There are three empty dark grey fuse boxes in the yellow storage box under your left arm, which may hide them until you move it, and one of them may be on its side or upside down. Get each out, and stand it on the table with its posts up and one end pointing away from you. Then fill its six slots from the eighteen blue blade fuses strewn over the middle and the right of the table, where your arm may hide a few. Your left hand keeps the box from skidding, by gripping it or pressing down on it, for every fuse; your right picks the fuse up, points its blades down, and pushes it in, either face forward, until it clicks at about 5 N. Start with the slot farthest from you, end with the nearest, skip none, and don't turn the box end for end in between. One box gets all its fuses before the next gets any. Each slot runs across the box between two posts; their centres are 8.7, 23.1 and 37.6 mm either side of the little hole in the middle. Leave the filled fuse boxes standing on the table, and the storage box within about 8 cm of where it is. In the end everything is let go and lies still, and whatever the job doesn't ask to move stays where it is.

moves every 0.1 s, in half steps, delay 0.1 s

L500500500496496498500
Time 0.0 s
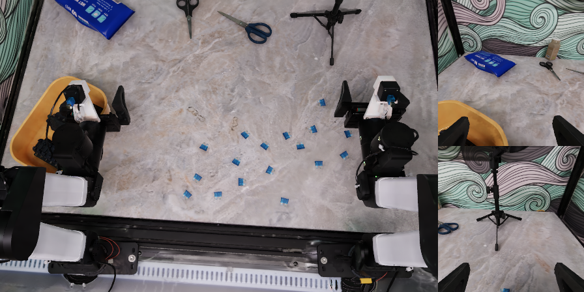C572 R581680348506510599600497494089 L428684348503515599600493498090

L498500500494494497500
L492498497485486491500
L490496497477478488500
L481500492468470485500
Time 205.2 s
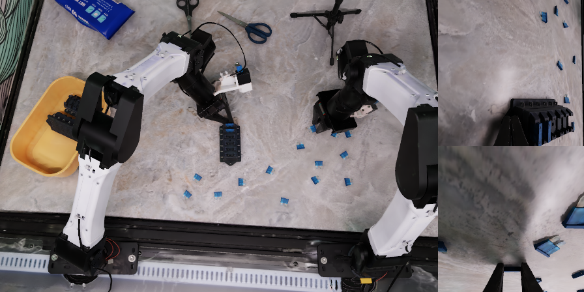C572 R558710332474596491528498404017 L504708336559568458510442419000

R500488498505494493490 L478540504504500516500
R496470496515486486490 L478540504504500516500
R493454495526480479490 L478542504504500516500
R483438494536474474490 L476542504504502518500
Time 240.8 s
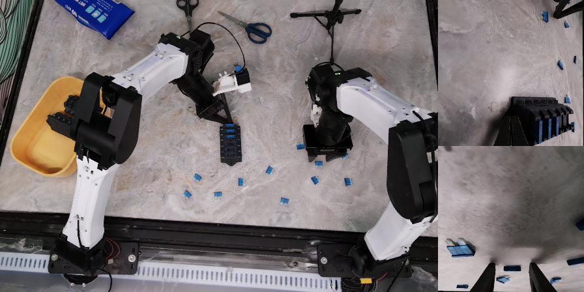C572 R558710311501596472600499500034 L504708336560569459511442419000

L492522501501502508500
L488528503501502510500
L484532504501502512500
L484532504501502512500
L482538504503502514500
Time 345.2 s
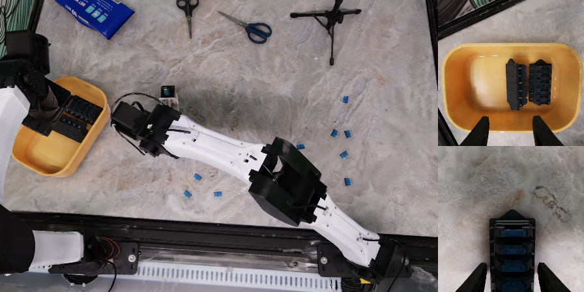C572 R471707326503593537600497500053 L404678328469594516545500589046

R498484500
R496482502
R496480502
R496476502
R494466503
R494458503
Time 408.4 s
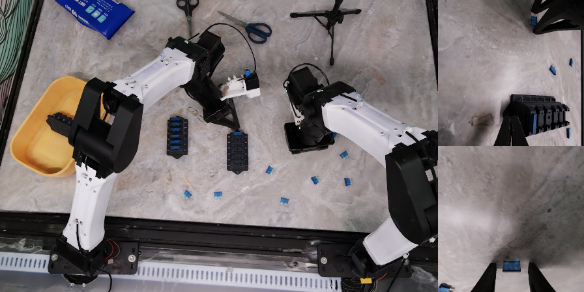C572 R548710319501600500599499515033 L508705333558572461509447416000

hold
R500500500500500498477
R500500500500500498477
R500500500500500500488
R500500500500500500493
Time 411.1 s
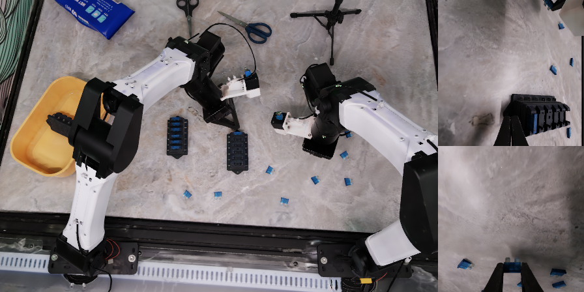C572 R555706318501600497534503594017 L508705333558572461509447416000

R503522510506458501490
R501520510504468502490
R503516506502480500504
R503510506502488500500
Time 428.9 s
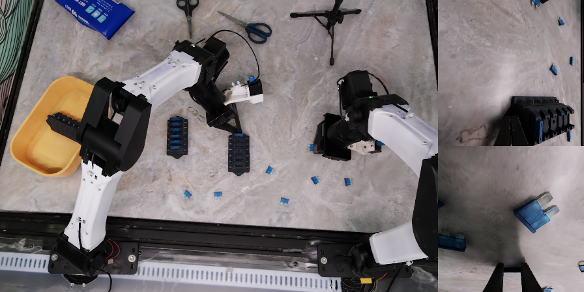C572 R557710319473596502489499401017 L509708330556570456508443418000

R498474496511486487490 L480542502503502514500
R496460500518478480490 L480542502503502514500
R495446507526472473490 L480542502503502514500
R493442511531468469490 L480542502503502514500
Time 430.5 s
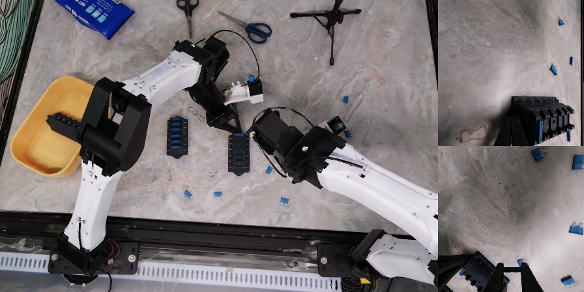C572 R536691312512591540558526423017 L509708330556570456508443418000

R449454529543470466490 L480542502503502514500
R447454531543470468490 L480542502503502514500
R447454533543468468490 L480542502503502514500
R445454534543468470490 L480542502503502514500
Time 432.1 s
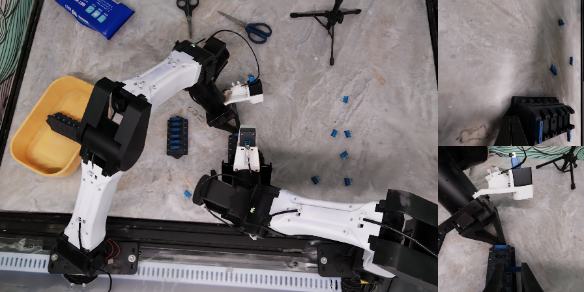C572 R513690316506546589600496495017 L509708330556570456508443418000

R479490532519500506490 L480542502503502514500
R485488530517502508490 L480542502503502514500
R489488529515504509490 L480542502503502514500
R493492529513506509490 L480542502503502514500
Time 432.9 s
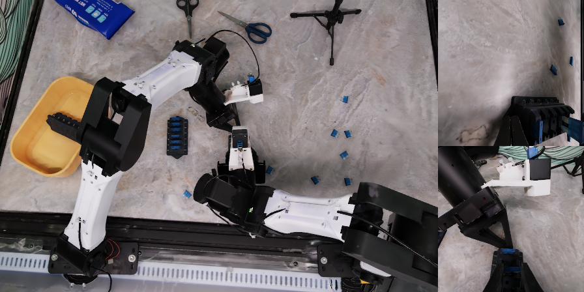C572 R511695319503542591600494499017 L509708330556570456508443418000

R494490521511504507490 L480542502503502514500
R496488519511506507490 L480542502503502514500
R496488519509506507490 L480542502503502514500
R496484519509506509490 L480542502503502514500
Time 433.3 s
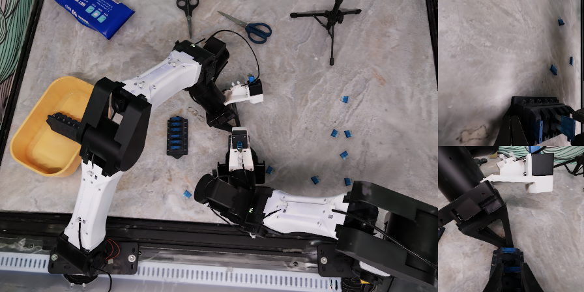C572 R511697319503542591600494499017 L509708330556570456508443418000

R496482519509506509490 L480542502503502514500
R496482519509506509490 L480542502503502514500
R496482519509506509490 L480542502503502514500
R495484515509504507490 L480542502503502514500
R495486511509504505490 L480542502503502514500
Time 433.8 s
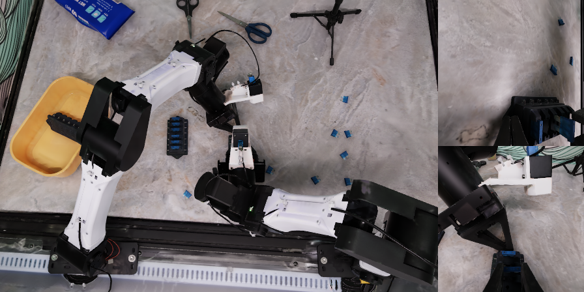C572 R511696320504540591600496498017 L509708330556570456508443418000

R495488507506502501490 L480542502503502514500
R496492504 L480542502503502514500
R496494502 L480542502503502514500
R496496500 L480542502503502514500
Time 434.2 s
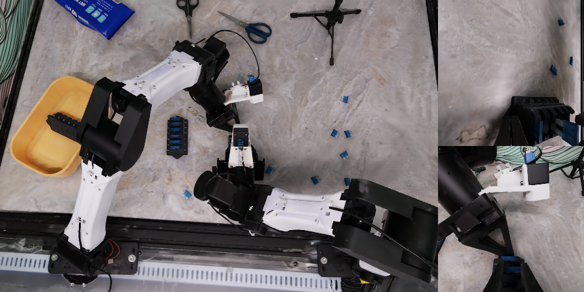C572 R511695321504538592600497496017 L509708330556570456508443418000

R496498500 L480542502503502514500
L480542502503502514500
L480542502503502514500
L480542502503502514500
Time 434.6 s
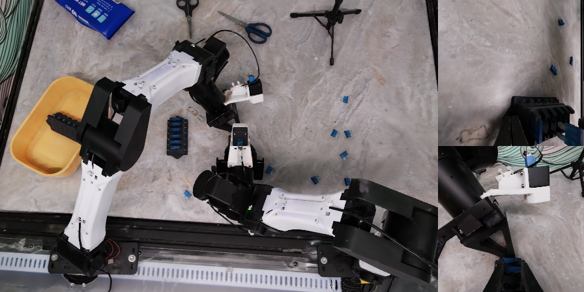C572 R510695321504537593600498496017 L509708330556570456508443418000

L480542502503502514500
L480542502503502514500
R500502500 L480542502503502514500
R498506500 L480542502503502514500
R498508502498502500490 L480542502503502514500
R498508502 L480542502503502514500
R498504502 L480542502503502514500
R502504502 L480542502503502514500
R504504500 L480542502503502514500
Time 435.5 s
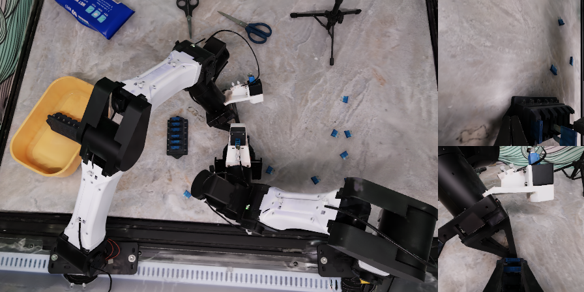C572 R509695322505538593600497496017 L509708330556570456508443418000

R504504500 L480542502503502514500
R504504500 L480542502503502514500
R504502500 L480542502503502514500
R502502500 L480542502503502514500
L480542502503502514500
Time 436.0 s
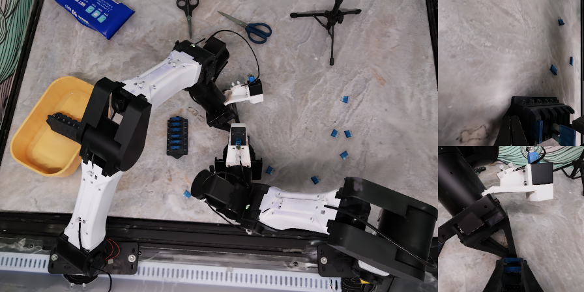C572 R510695322505538592600497496017 L509708330556570456508443418000

L480542502503502514500
L480542502503502514500
L480542502503500514500
R500502502 L480542502503502514500
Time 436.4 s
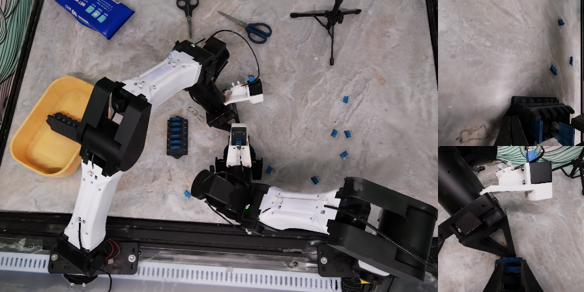C572 R510696322505538592600497495017 L509708330556570456508443418000

R500504500 L480542502503502514500
R500508500 L480542502503502514500
R500510500500500498490 L480542502503502514500
R500512500 L480542502503502514500
R498512500498500498490 L480542502503502514500
R498510500 L480542502503502514500
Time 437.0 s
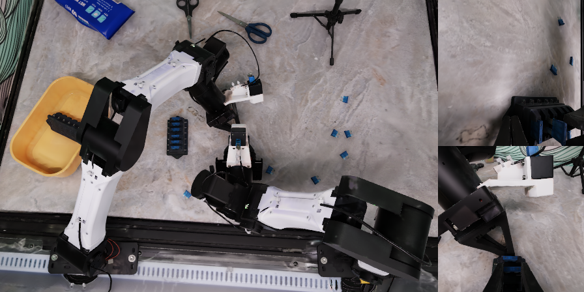C572 R510697322506539592600495495017 L509708330556570456508443418000

R498510500 L480542502503502514500
R498510498498498500490 L480542502503502514500
R498510498 L480542502503502514500
R498508498 L480542502503502514500
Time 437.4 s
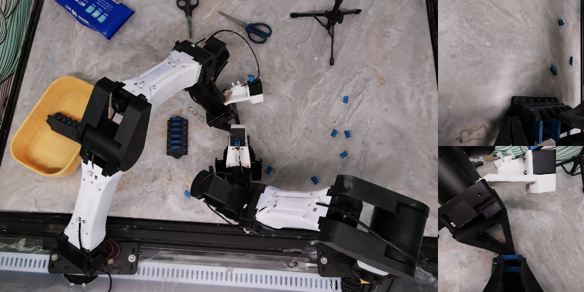C572 R510698322507539592600495495017 L509708330556570456507443418000

R498508498 L480542502503500514500
R498506498 L480542502503502514500
R500506498 L480542502503502514500
R500504498 L480542502503500514500
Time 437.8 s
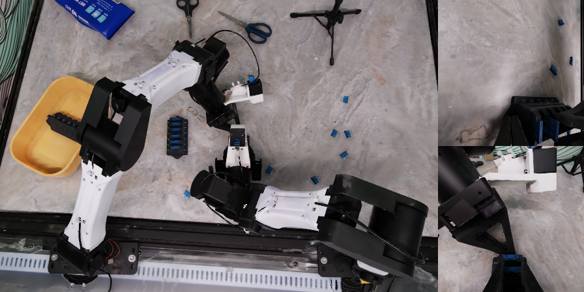C572 R510699322507539592600495495017 L509708330556570456507443418000

R500504498 L480542502503502514500
R502506498 L480542502503502514500
R502504498 L480542502503500514500
R502504498 L480542502503500514500
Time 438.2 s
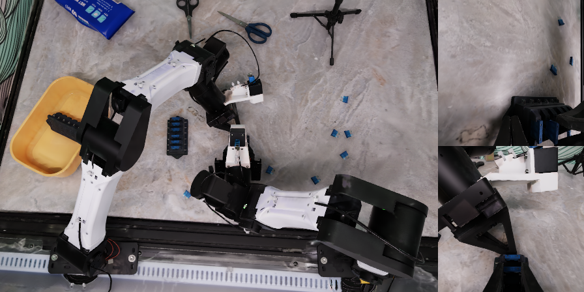C572 R510699322506539592600496495017 L509708330556570456507443418000

R502504498 L480542502503502514500
R502504498 L480542502503502514500
R502504498 L480542502503502514500
R502504498 L480542502503502514500
R502504498 L480542502503500514500
R502504498 L480542502503502514500
L480542502503502514500
L480542502503500514500
L480542502503500514500
L480542502503502514500
R500500500 L480542502503502514500
R498500502502500500490 L480542502503502514500
R496498504504502504514 L480542502503502514500
R495494507507504505500 L480542502503502514500
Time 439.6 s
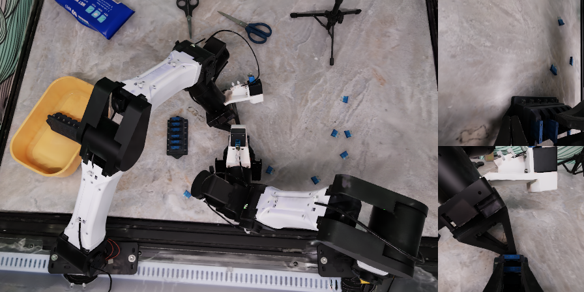C572 R510699322506539592600497495018 L509708330556570456507443418000

R495492507507504505509 L480542502503502514500
R493484509507504507500 L480542502503502514500
R491464509509504511500 L480542502503500514500
R491448509509504513500 L480542502503502514500
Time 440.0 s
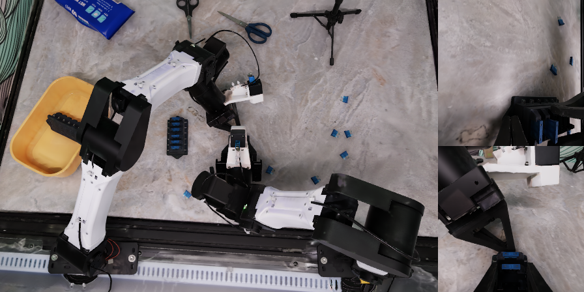C572 R510701322506540592600495495029 L509708330556570456507443418000

R491430509509504513504 L480542502503502514500
R493412509509504511500 L480542502503502514500
R507412505501504512500 L480542502503500514500
R520422500493504509500 L480542502503502514500
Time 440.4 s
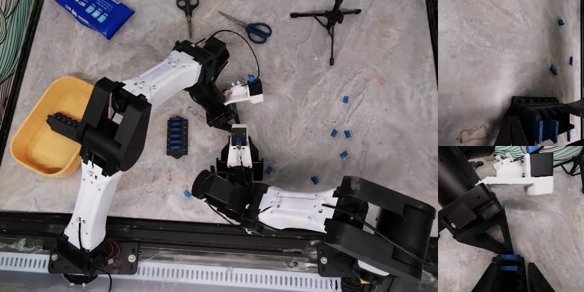C572 R511696321506540592600495496032 L509708330556570456507443418000

R549442489479504506500 L480542502503502514500
R566460481469506507500 L480542502503502514500
R557470484475506507500 L480542502503500514500
R556482480473504507500 L488512505505500508500
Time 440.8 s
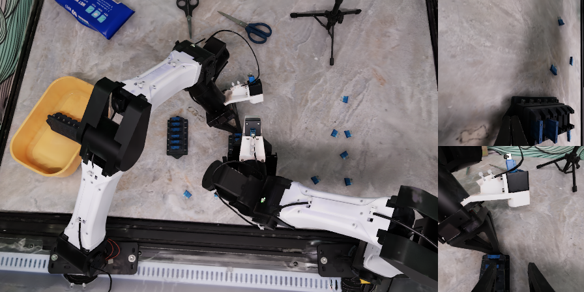C572 R518689320506550586600496495032 L509708330556570456507443418000

R558492476470502503500 L497484506508500499500
R566490475468502505500 L503458510509500493500
R574484475466504505500 L501452512513500493500
R577486470462502506500 L500446516517500490500
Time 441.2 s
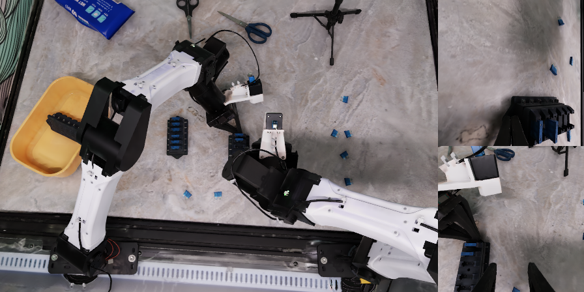C572 R528689317507564576600496494032 L509708330556570456507443418000

R560488474468500503500 L500444516517500490500
R550492475464498502500 L496426520521500488500
R544494478460496500500 L492414525525500487500
R533488491454496503500 L485410516531502493500
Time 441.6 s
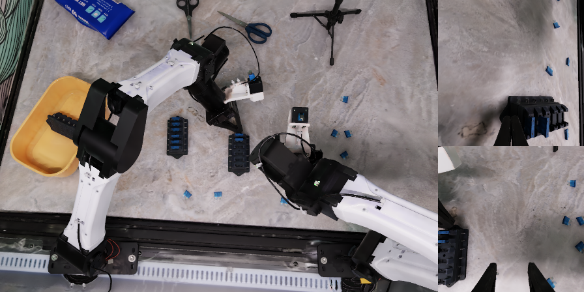C572 R539689313509579561600496492032 L510704331557571458505446416000

R518474500454496507500 L477410506536502498500
R504474504454492507500 L467426487543504508500
R504484500452492505500 L465440475550504515500
R508490495450492503500 L465456469556504521500
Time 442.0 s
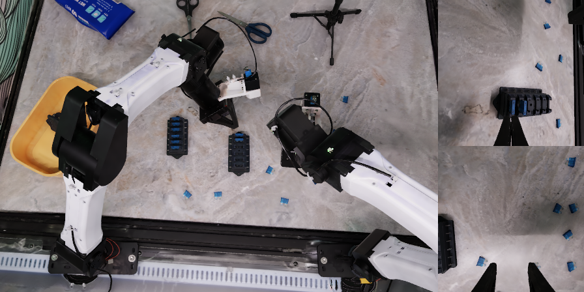C572 R544688313508592539599495490032 L506695329555576467505457410000

R508488495450492505500 L475464466560506520500
R508486497452492505496 L477470472562504520500
R508484495454492505500 L478474480564502520500
R505484493464492504500 L478476484564500520500
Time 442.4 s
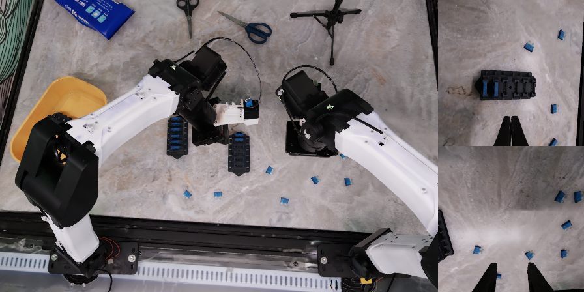C572 R546689314507599513599495492030 L501693318543588482501479402000

R503482494474492503500 L482476484564498520500
R501482494486494501500 L496480480564496520500
R500482498496496500500 L508486479566496518500
R500484504 L522494476566494516500
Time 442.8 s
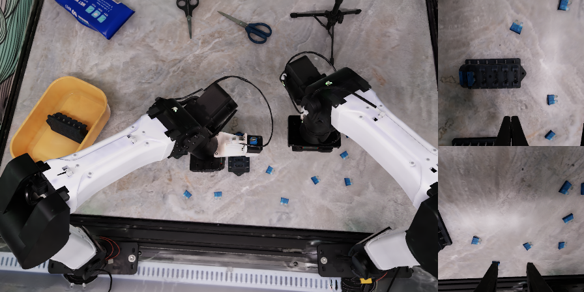C572 R546689312505600498600495494029 L499693308530595503495505400000

R499484508 L530498475566492514500
R499484510 L524486500551488505500
R499486510 L525486510546486499500
R501490508 L523492514544484500500
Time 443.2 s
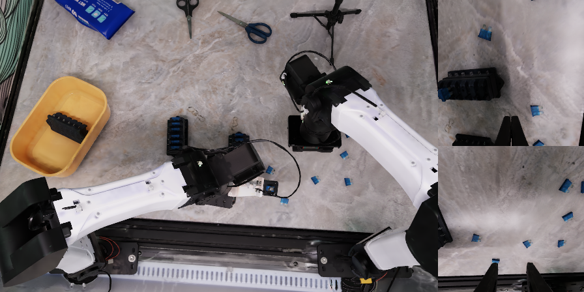C572 R546688312505600498600495495029 L503697298520595523486526405000

R502494504 L519496510536486498500
R502496502 L521508512526490497500
R502496504 L515510527520488494500
R502496504 L513508533517488492500
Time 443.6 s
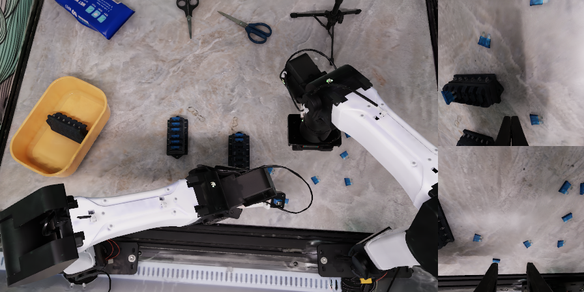C572 R546687313505600498600495495029 L506699296516592535485537408000

R502496502 L513506529515490490500
L513502529513490491500
L515500529511490489500
L513498525511492489500
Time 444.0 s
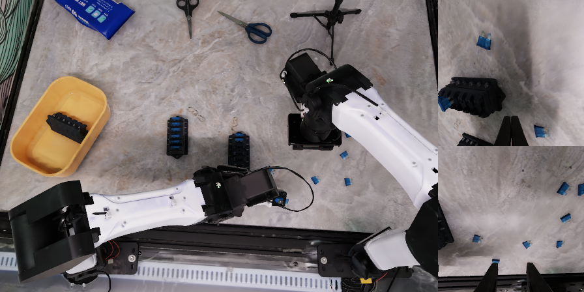C572 R546687313505600499600495495029 L507703297515591538485540409000

L511498527509492489500
L509498529509492491500
L507496527509492491500
L506494523509492491500
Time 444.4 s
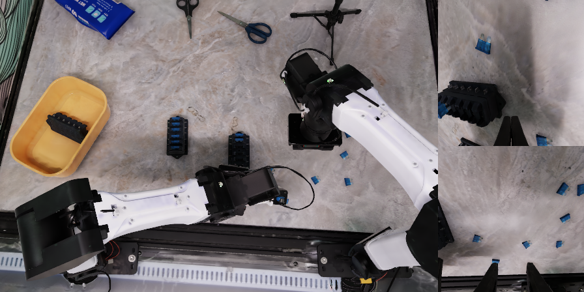C572 R546687313505600499600495495029 L508705298515591538486540409000

L508490521509494491500
L506488521509494491500
L504488522509494493500
L504488520509494493500
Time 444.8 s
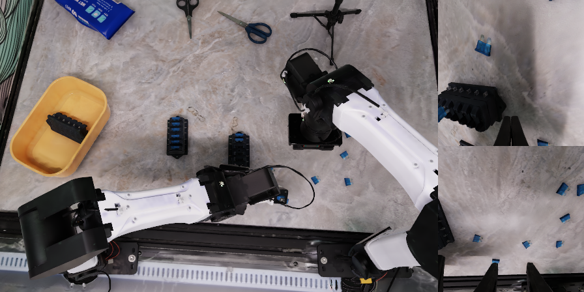C572 R546687313505600500600495495029 L508706299516591538487540409000

L502488520509494493500
L502488520509494493500
L502488518507494493500
L503486514506496495500
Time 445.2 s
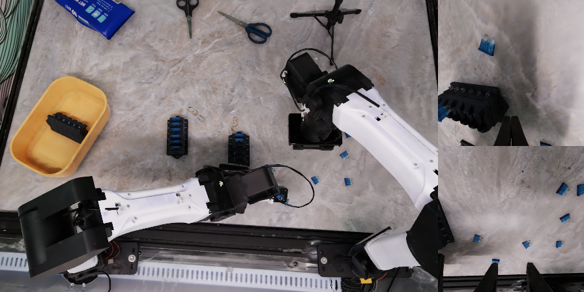C572 R546687313505600500600495495029 L508706300516590540488542410000

L505488508504498496500
L504488504
L504490502
L502490500
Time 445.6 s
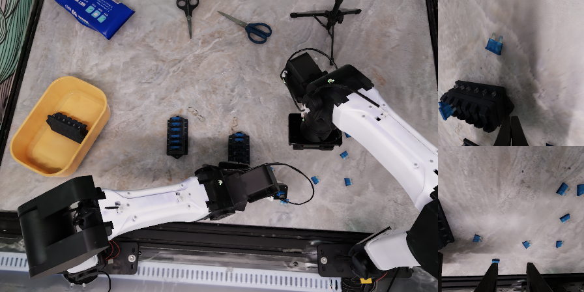C572 R546687313505600500600495495029 L508705301516589542489544411000

L502490500
L502492500
hold
hold
hold
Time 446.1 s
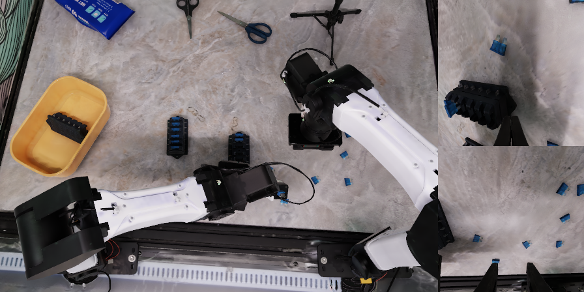C572 R546687313505600500600495495029 L508704302517589542490544411000

R486502503 L502502504500498500500
R472502505 L503502506502498498500
R445504511 L505502510504496498500
R419508518 L505502514506496497500
R414516521 L505504514506498499500
R413522519 L505506512
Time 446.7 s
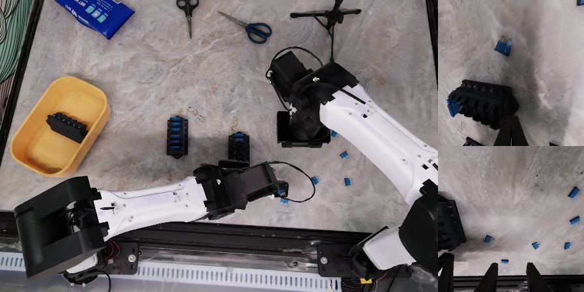C572 R539686315505600501600495497029 L509703303518588544492546411000

R414524521498506500500 L503510510504498502500
R408526521 L503512510
R431522515 L503512508
R431526515 L503516506
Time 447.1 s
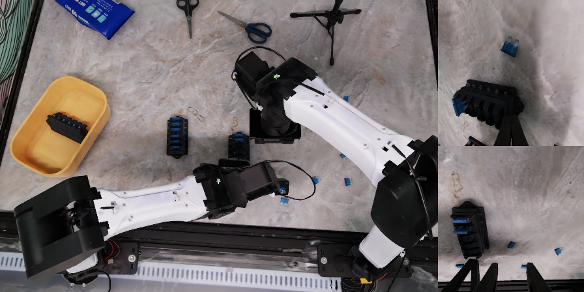C572 R526689318505600500600495497029 L509703304518587546493547412000

R425528517 L502520504
R424530520 L502522504
R437534512 L498526502501500506500
R454536507 L496530500499500508500
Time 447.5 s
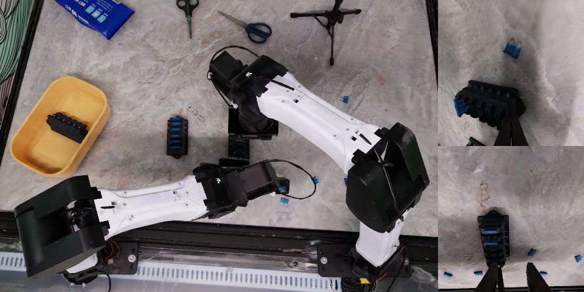C572 R516692321505600501600495496029 L509703304519587546494548412000

R467532507 L494532501499500510500
R473532507 L494534499499500510500
R476528504 L494532499499500510500
R478524502 L494530499499500508500
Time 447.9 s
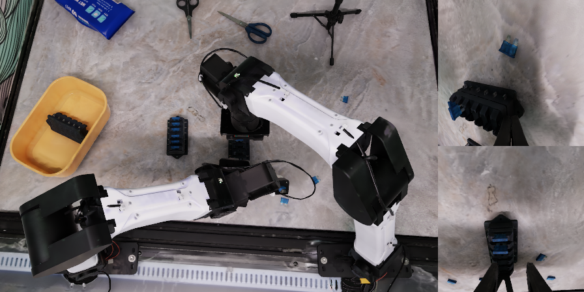C572 R513695322506600500600494495029 L509705304517587546493547412000

R478520502 L496526498499500508500
R480520500 L496524498499500506500
R482520500 L498522498499500506500
R482518500 L498520498
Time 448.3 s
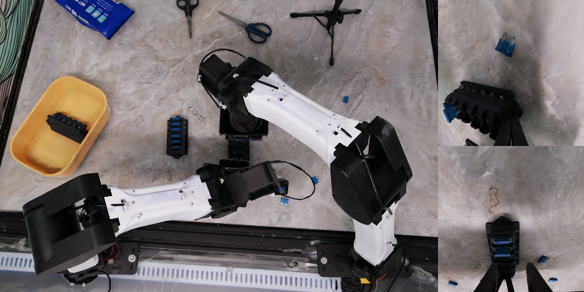C572 R513695322506600501600494495029 L509706304516588546492547412000

R482518500 L498520498
R484518500 L498520498
R486516499 L493522495497500506500
R490508499 L489520491495502507500
R494500501 L489518491495502507500
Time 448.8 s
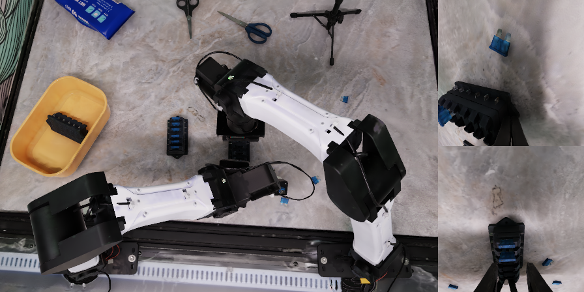C572 R511698322506600499600494495029 L508708304514588546492547412000

R496498502 L485524487493502509500
L482526484491502511500
L478530482489502513500
L476532480489502513500
